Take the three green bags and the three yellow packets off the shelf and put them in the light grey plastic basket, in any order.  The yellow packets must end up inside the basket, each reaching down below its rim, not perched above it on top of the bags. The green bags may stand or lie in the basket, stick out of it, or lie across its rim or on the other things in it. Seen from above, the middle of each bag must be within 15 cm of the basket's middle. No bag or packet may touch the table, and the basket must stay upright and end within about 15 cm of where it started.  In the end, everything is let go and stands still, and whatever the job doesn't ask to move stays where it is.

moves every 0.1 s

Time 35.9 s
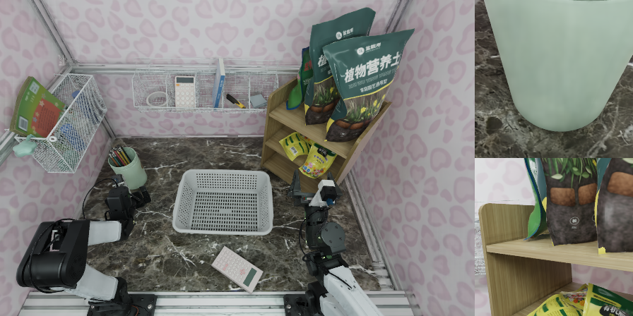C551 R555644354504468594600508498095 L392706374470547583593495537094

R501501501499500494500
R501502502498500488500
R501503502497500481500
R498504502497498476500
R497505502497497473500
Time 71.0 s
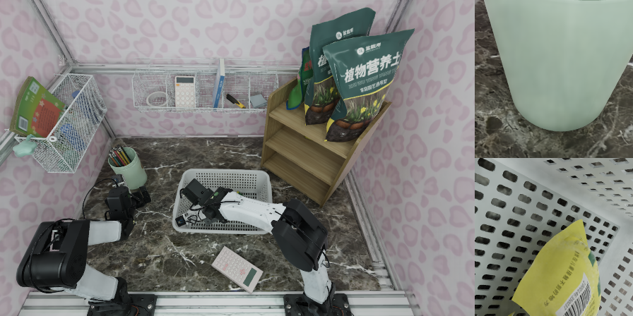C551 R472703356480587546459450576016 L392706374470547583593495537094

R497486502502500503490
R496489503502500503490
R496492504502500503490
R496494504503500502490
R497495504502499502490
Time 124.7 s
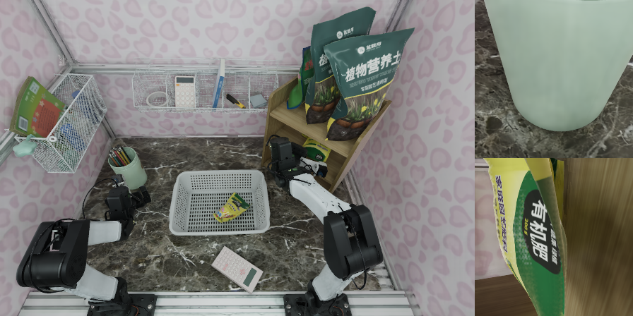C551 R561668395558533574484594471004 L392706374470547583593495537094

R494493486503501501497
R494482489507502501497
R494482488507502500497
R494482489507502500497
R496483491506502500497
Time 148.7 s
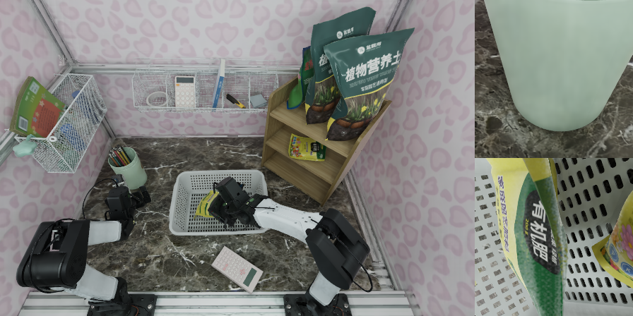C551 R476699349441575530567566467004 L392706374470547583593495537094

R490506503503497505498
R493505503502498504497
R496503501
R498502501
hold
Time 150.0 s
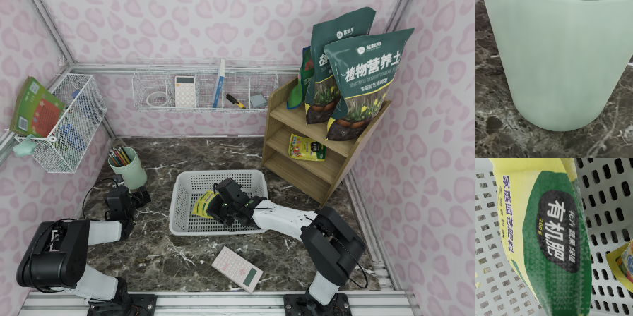C551 R474701349438573530566569469030 L392706374470547583593495537094

R500499500500500500534
R497494502502500502508
R496491503503500502500
R496491503503500502500
R496491503503500502500
R496492503503500502500
R496492503502500502500
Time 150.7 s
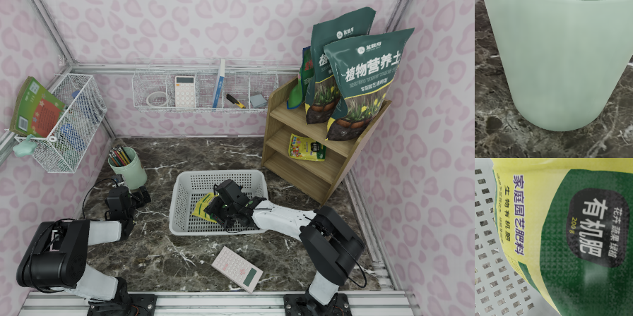C551 R475702348439574529567568468050 L392706374470547583593495537094

R497492503502500502500
R497493503
R498493502
R498494502
R498494502
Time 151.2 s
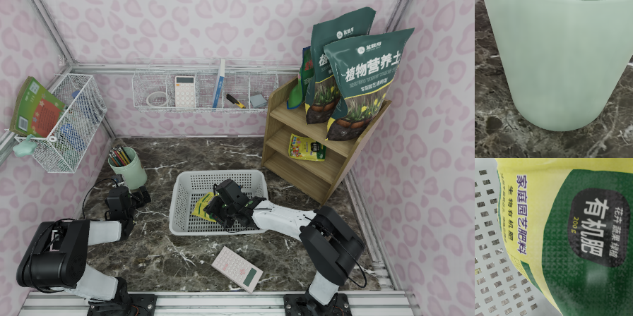C551 R474701349438573530566568469050 L392706374470547583593495537094

R498495501
R499496501
R500498500
hold
hold
hold
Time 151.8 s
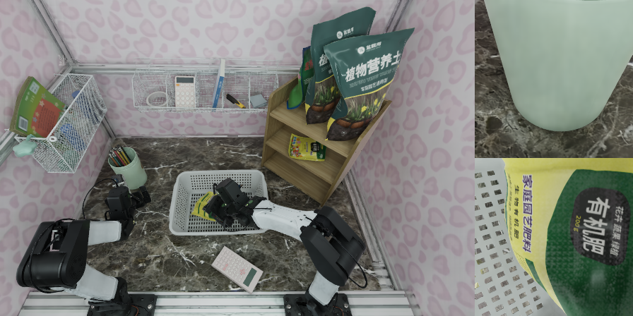C551 R474700349438572530565569469050 L392706374470547583593495537094

hold
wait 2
R508491496
R515482493
R525477492503498496500
R533480492505495492500
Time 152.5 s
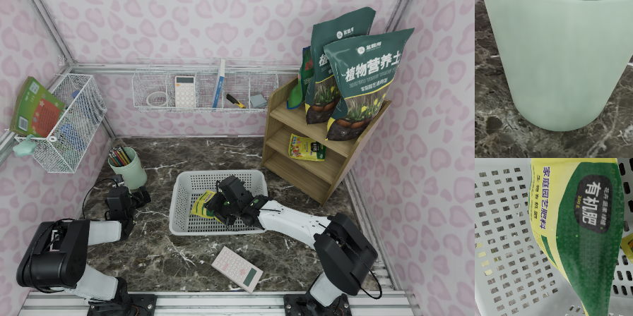C551 R476691348436569533564572474050 L392706374470547583593495537094

R537494496508493485500
R538505499510491480500
R538512502511490477500
R539511504512489477500
R540508506513488477500
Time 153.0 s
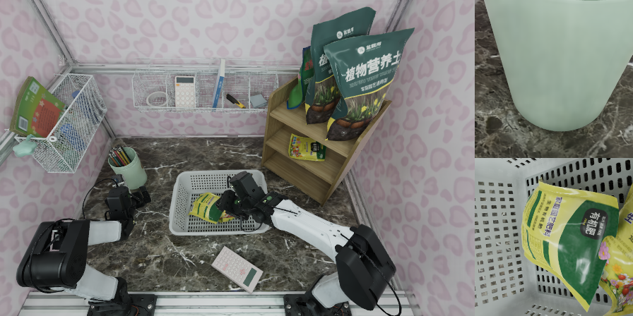C551 R488687349445574539578562494050 L392706374470547583593495537094

R540505507514488477500
R540505508514488477500
R540506508514488477500
R540506508513488477500
R541507508513488476500
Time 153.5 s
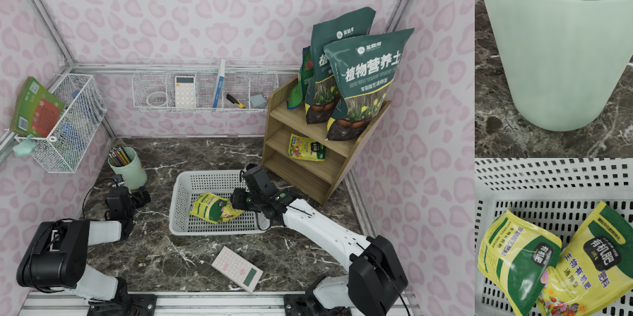C551 R501683354455575549589542517050 L392706374470547583593495537094

R541508507512488475500
R541509506512488475500
R542511505511488475500
R542512505510489475500
R541512505509489474500
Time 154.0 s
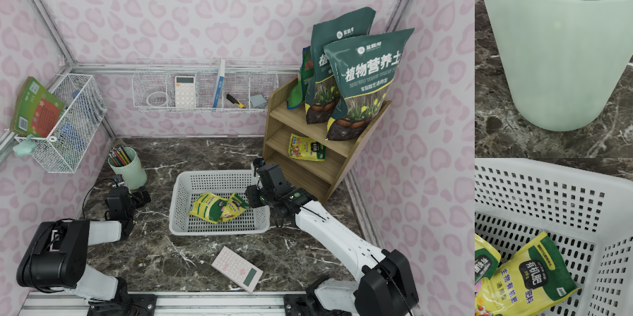C551 R514679359467573560593514535050 L392706374470547583593495537094

R540511505509489474500
R539510504509489474500
R539509504509489475500
R537508505509489475500
R536506507510489475500
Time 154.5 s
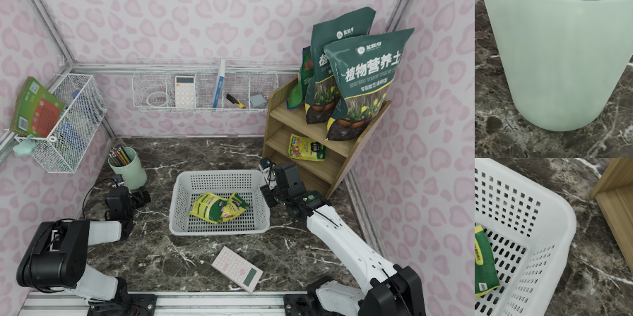C551 R528676363478569569587481546050 L392706374470547583593495537094

R534504508510489475500
R533503508510489476500
R532502508510489476500
R531501508510489476500
R529501508510489476500
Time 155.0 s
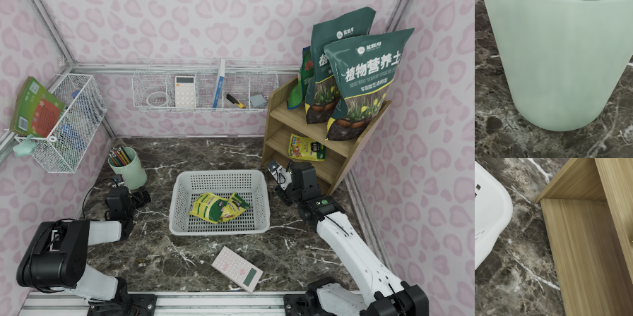C551 R541671366488561578572451549050 L392706374470547583593495537094

R528500508510489476500
R527500508510490476500
R525499508509489476500
R524499509509489476500
R522498509509489477500
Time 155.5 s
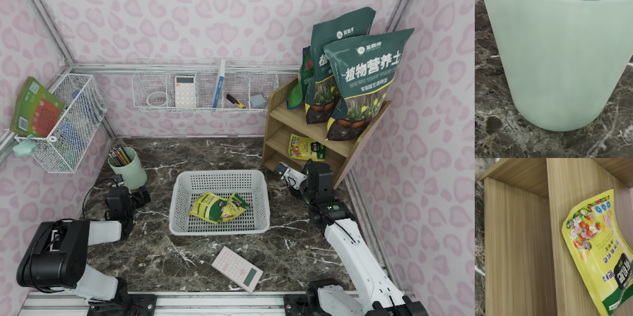C551 R554666370497550587548425545050 L392706374470547583593495537094

R520499508509489477500
R519499508509488477500
R518499508509488477500
R517499509510488477500
R516500511509488478500
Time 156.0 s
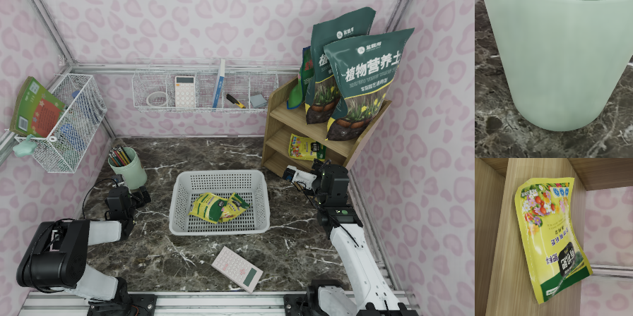C551 R564662373502537593519409536050 L392706374470547583593495537094

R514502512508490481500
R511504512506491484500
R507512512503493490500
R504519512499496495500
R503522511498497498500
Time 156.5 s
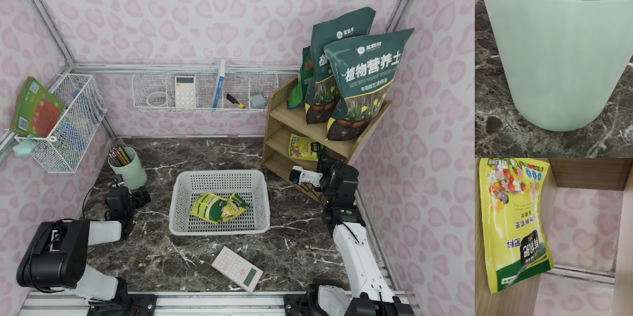C551 R569658376502527596501404527050 L392706374470547583593495537094

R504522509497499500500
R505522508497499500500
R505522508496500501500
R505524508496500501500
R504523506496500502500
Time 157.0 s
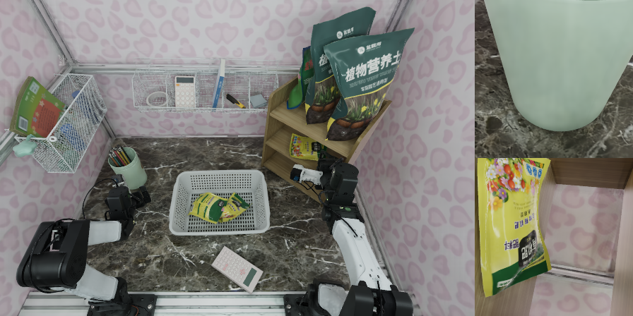C551 R571659379503526597498403526050 L392706374470547583593495537094

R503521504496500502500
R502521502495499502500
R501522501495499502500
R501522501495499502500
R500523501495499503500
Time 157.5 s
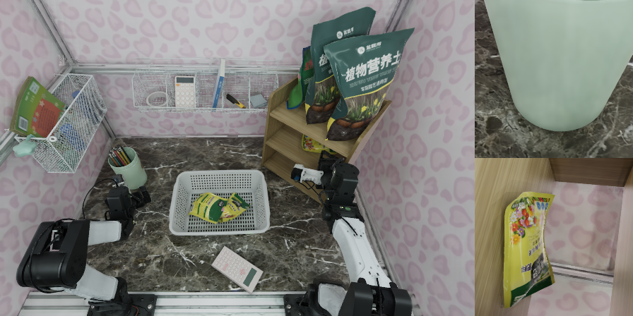C551 R572660380504526596498403526050 L392706374470547583593495537094

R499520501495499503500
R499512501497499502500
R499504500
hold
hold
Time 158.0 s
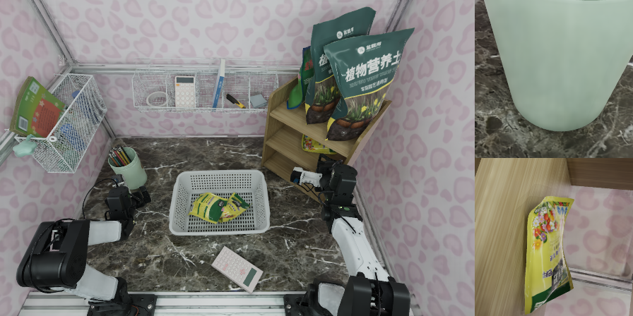C551 R571664380502529596499404530050 L392706374470547583593495537094

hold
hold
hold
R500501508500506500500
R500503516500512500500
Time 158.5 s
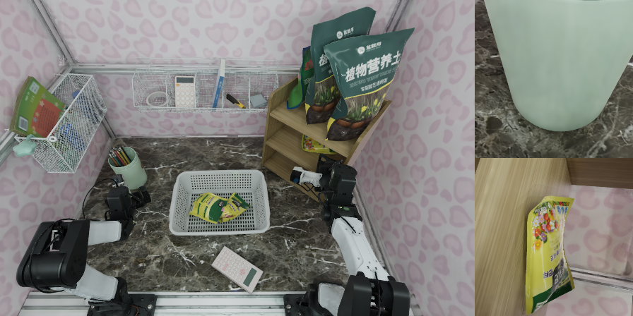C551 R571665381503530595501405530050 L392706374470547583593495537094

R500505525500519500500
R502501531501524499500
R508493531504525499500
R513488527506524499500
R515488519506520499500
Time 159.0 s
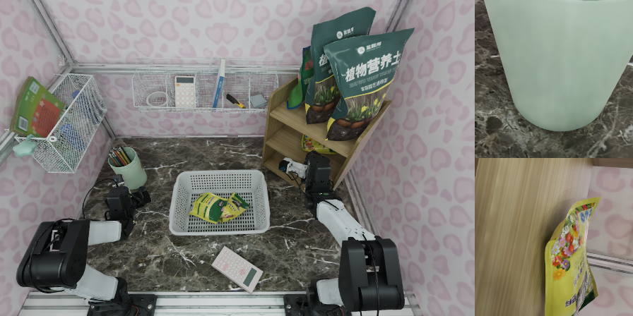C551 R569672391523534591506406533050 L392706374470547583593495537094

R513490514505514499500
R510492512505509499500
R507494511504506499500
R505494509503504499500
R504496508502503499500
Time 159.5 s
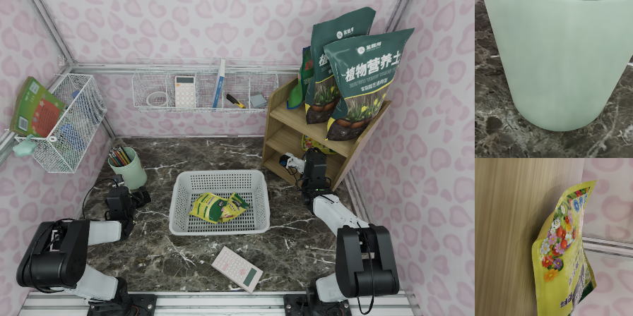C551 R571672394530531590509405529050 L392706374470547583593495537094

R504498508
R505500510
R505503510
R504503508
R503503505
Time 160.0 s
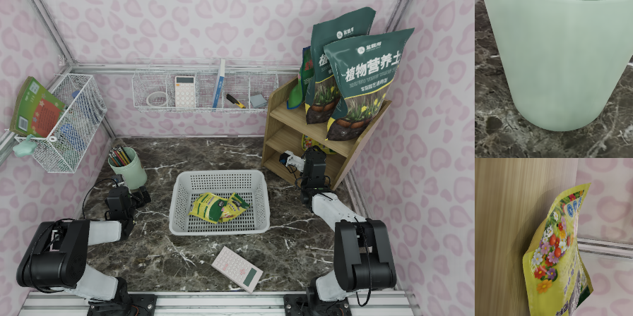C551 R572672397530528591509404526050 L392706374470547583593495537094

R502503503
R502503502497501499500
R502503502497501499500
R502503502497501499500
R502503502497501499500
